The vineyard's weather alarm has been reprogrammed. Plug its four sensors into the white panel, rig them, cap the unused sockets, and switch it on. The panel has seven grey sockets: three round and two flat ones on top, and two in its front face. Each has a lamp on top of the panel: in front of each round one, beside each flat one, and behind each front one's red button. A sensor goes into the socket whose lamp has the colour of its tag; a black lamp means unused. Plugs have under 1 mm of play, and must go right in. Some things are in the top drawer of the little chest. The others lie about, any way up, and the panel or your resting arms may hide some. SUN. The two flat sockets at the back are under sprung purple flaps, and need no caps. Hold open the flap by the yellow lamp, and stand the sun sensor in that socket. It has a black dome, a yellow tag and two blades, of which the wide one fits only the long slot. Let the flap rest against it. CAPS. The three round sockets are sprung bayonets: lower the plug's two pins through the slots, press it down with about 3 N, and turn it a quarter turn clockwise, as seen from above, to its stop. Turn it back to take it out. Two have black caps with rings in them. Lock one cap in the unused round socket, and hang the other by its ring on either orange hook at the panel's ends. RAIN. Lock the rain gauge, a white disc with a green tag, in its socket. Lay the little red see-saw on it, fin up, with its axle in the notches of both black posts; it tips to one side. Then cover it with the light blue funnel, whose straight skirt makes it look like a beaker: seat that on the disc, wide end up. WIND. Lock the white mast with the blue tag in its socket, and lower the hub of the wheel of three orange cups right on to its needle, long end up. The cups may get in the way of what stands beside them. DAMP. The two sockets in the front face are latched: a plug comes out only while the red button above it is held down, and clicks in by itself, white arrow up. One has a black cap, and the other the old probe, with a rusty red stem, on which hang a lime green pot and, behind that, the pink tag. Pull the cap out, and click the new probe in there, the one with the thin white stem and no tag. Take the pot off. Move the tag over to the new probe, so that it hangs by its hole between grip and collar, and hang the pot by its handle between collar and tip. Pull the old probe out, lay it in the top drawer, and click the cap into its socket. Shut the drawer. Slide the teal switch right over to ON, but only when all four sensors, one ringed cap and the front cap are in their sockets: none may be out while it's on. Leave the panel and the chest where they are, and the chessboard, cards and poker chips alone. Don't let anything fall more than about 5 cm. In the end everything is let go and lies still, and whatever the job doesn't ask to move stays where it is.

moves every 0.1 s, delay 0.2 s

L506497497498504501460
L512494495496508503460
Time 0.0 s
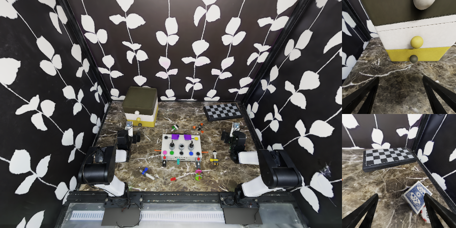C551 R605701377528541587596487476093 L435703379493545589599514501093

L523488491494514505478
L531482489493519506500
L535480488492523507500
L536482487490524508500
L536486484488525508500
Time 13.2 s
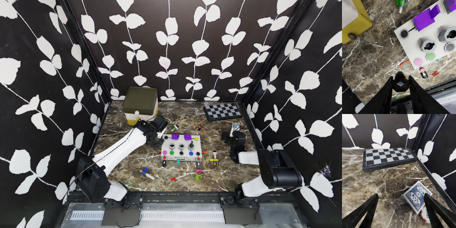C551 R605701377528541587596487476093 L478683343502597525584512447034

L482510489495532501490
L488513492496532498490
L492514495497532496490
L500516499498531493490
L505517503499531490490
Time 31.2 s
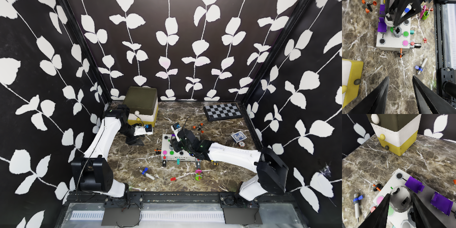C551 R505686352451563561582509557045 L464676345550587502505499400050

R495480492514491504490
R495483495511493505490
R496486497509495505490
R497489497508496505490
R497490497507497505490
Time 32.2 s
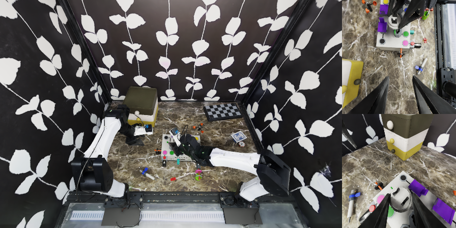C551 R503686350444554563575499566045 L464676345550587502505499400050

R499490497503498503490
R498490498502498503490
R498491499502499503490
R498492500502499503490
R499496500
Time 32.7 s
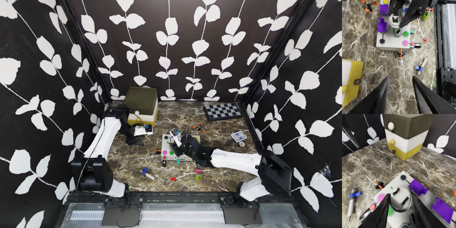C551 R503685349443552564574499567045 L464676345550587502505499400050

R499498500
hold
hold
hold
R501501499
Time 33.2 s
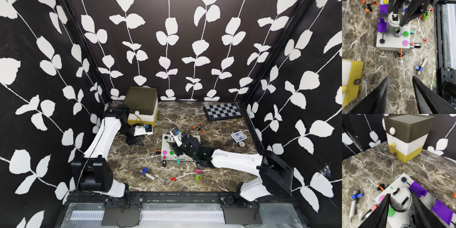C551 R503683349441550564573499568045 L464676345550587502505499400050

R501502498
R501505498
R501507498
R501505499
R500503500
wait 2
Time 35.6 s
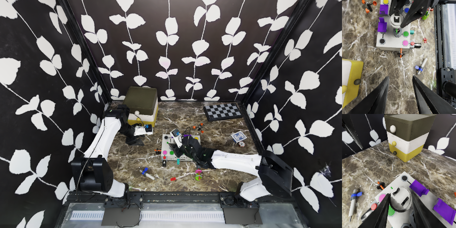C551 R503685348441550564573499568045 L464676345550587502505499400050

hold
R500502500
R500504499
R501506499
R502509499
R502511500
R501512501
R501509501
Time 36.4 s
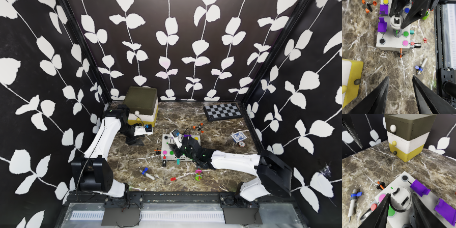C551 R503686348441549564573499568045 L464676345550587502505499400050

R500500500
R500500500500500500490
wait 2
R500503500
R500505501501500501490
R500508501
R501511501500500500490
R500500500
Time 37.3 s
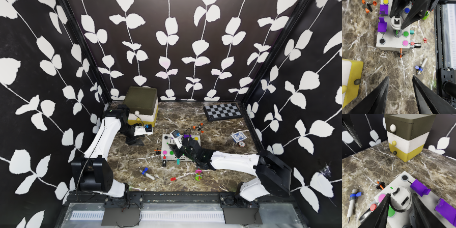C551 R503686348440548564573500568045 L464676345550587502505499400050

R500500500500500500490
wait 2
R501499499499500499490
R501497498
R503493500498500499490
R503488502
R503488502
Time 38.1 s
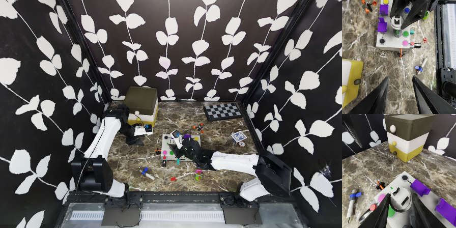C551 R503687348440548564573500568045 L464676345550587502505499400050

R503489501
R503490501
R502491501
R503493501
R503495501
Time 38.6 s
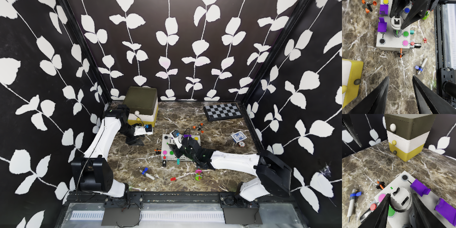C551 R503686348441549564573499568045 L464676345550587502505499400050

R503495500
R503495500
R503495500
R503495500
R503495500
R503495500
R503496500
R503498501
R503501502
R503502501
R502502501
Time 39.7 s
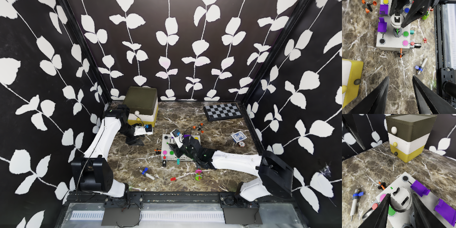C551 R503685348439548563572501569045 L464676345550587502505499400050

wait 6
R499497500500501501490
R499494500502501502490
R499496500
R499499500
R499498501
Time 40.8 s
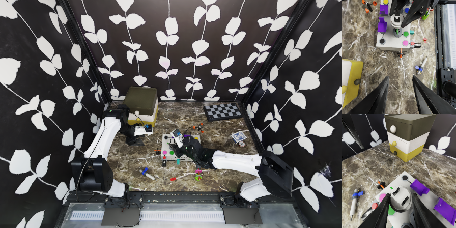C551 R504685348440549563573501569045 L464676345550587502505499400050

R498497501
R498497501
R498497501
R498497501
R498497501
R498497501
R499498501
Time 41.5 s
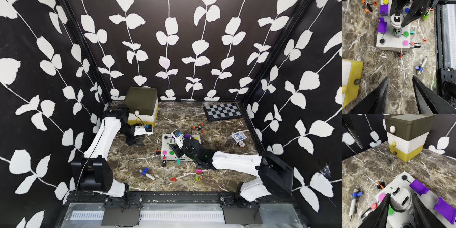C551 R504685348440548564573501568045 L464676345550587502505499400050

hold
hold
hold
hold
R499502499
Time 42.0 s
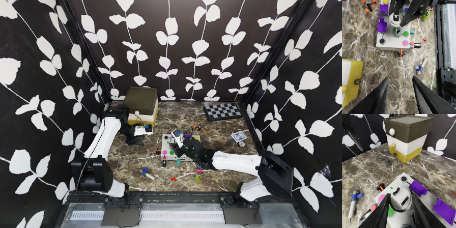C551 R504684349440547565574501568045 L464676345550587502505499400050

R499502499
R499501499
hold
R499502499
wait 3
R500503500
R501505500
R501508499
R501510499
R500510501
R499511501
R500510502
R502511501498500498490
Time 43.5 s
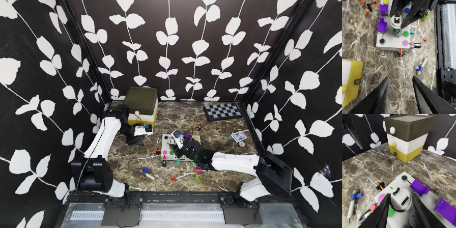C551 R504686348439546565573501568045 L464676345550587502505499400050

R503509500
R504510500498500498490
R504513499497500497490
R505516499496500496490
R505517499496500495490
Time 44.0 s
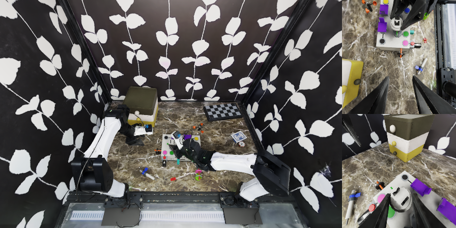C551 R503688348439546565573501568045 L464676345550587502505499400050

R506520498496500495490
R507522498495500494490
R507522498495500494490
R507521498495500494490
R507520497496500494490
R507519497496500494490
R507519497495500494490
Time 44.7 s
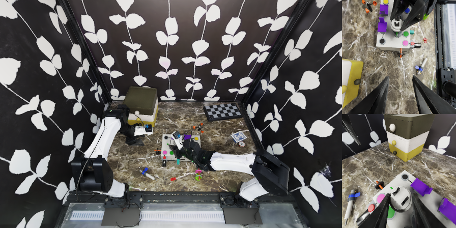C551 R503689348439546565573501568045 L464676345550587502505499400050

R507519498495500494490
R507518498496500494490
R506518496496500494490
R506518496496500494490
R506516496496500495490
R500500500500500500490
hold
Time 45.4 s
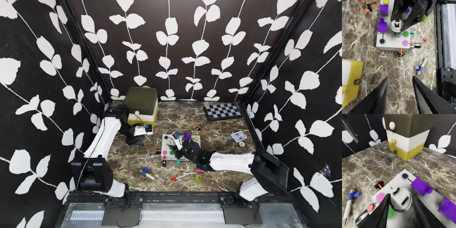C551 R503690348440547564573501568045 L464676345550587502505499400050

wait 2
R502506498499500498490
R503509498498500497490
R504512497497500496490
R505515497497500495490
R505515496497500495490
R505514497497507496490
R505513497497515496490
R506513498498522496490
R506512499497525496490
R507512499497526496490
R507512499497527497490
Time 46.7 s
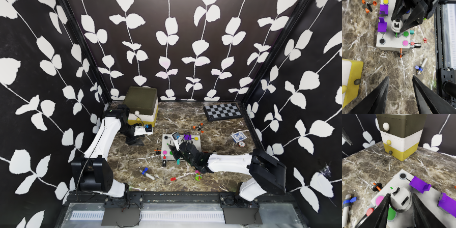C551 R503690348449546572582500558045 L464676345550587502505499400050

R507511499497527497490
R507511499497527498490
R507510499497526498490
R506510499497526499490
R506510499497526500490
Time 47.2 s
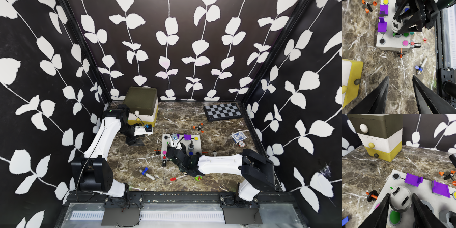C551 R503690348476547585596498528045 L464676345550587502505499400050

R506510498497526501490
R506511498497518501490
R506511497496510501490
R505511497496504502490
R503510497496502500490
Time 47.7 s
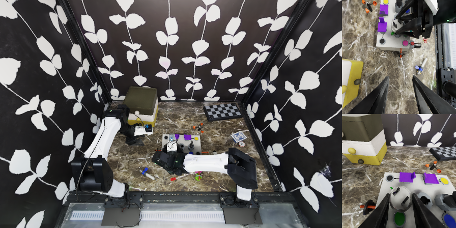C551 R504690348502546589600497499045 L464676345550587502505499400050

R502510497496500499490
R502510497496500498490
R501510497495499498490
R501510497495499497490
R501510497495499497516
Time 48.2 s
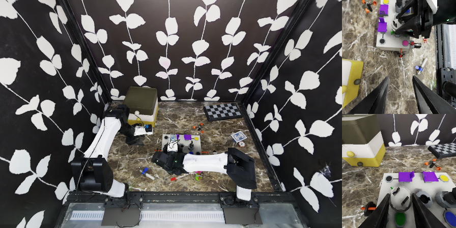C551 R504690348503545589600501496045 L464676345550587502505499400050

R501510497496499497516
R501509498496499498511
R497495501501500504500
R494489503502500507500
R494489503502500506500
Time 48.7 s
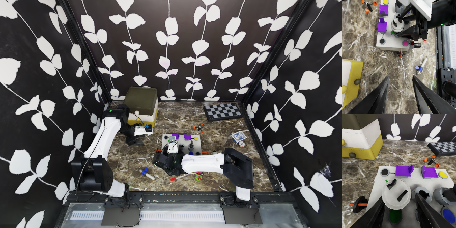C551 R506696347506550586600493498059 L464676345550587502505499400050

R495489503501493506500
R496489504501486506500
R496488505501479506500
R493488506501476505500
R489488506502474504500
R489488506503473503500
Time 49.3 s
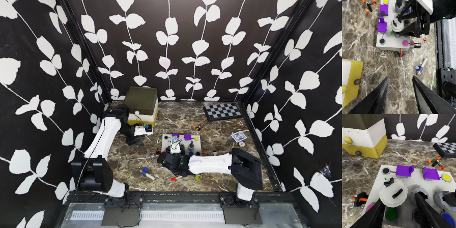C551 R507695346494551586599496510059 L464676345550587502505499400050

R489488505503472503500
R489487505503472503500
R489488506504472504500
R488488503504471503500
R489488501504471503500
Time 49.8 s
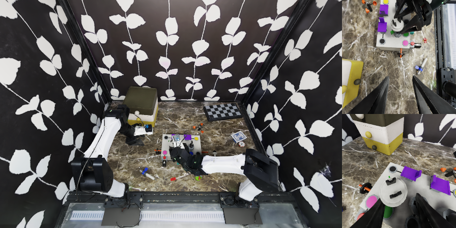C551 R508695348468553579592497539059 L464676345550587502505499400050

R490487499504471503500
R491487498504479503500
R491487497504486503500
R492486498504492503500
R493486499504495504500
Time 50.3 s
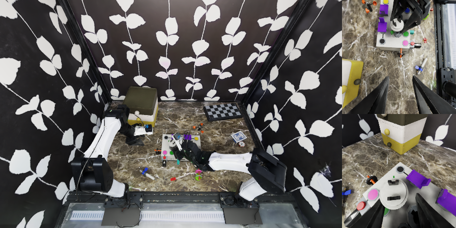C551 R507696349447554565577498564059 L464676345550587502505499400050

R494486500504497504500
R495486500504498504500
R496486501504498504476
R496486502504499504476
R497487503504500504487
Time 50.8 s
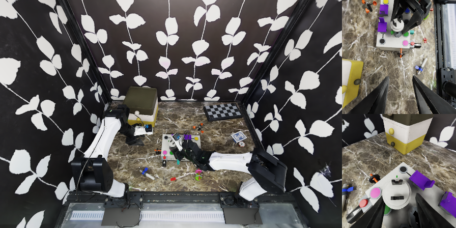C551 R506696348443554563573498568054 L464676345550587502505499400050

R498487505504502503500
R498487506504502503500
R498487506504502503500
R499488506504502503500
R498488505503502503500
R498488505503502503500
R498488505503502503500
R498488505503502503500
R498489505503502503500
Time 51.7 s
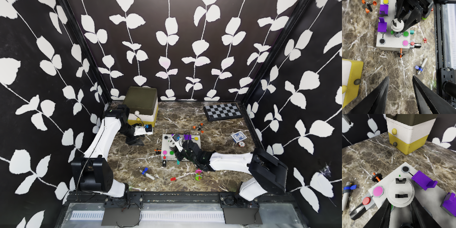C551 R505696347441553561571498570036 L464676345550587502505499400050

R498489505503502503500
R498489505503502503500
R498489505502501503528
R498489505502501503528
R498497501500499502515
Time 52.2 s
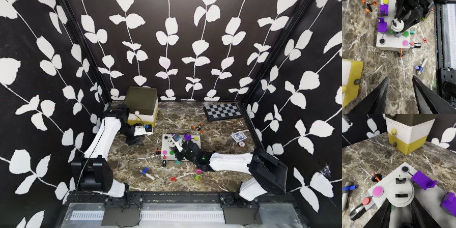C551 R505695347442552563572497569042 L464676345550587502505499400050

R501520494495498495500
R504538489491496490500
R504539489491496490500
R502535489490497490500
R500527490491498491500
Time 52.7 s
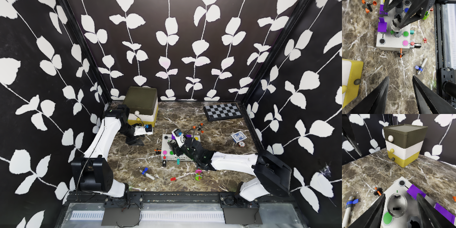C551 R504684351440540569575499566063 L464676345550587502505499400050

R496513493494499495500
R492500498496499498500
R490494499
R491494498
R495499496
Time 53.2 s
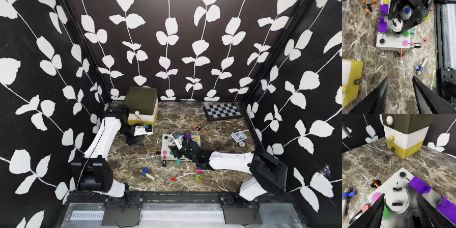C551 R504691350443550565574498567063 L464676345550587502505499400050

R496501496
R495500496
R495499497
R496499498499499501472
R498500499500500500472
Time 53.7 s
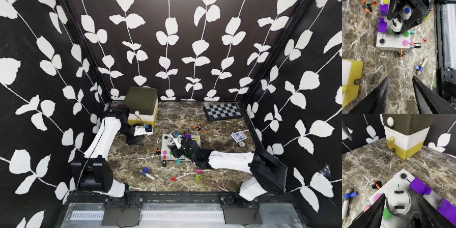C551 R503691350442551564574498567063 L464676345550587502505499400050

R500501499500500500485
R500501499500500500491
R500501499500500500491
R500501500500500500491
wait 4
R502506498499500498490
R504511497498500496490
R505515497497500495490
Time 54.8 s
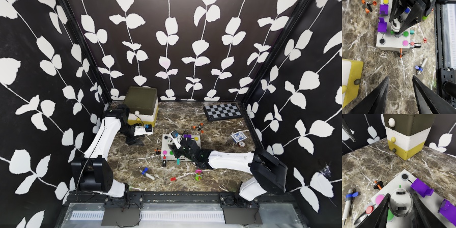C551 R502690349442550564574499568045 L464676345550587502505499400050

R506515497497500495490
R506514497497507495490
R506512497497514496490
R506512497497520496490
R507511498497522496490
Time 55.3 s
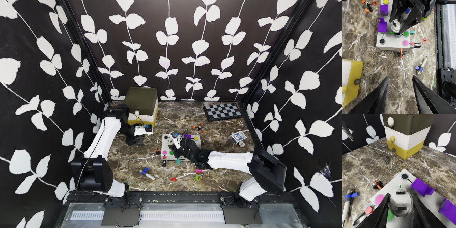C551 R502691349444551566576498565045 L464676345550587502505499400050

R507511498497523497490
R507511498497524498490
R507510498497524498490
R507510498497524499490
R506509498496524499490
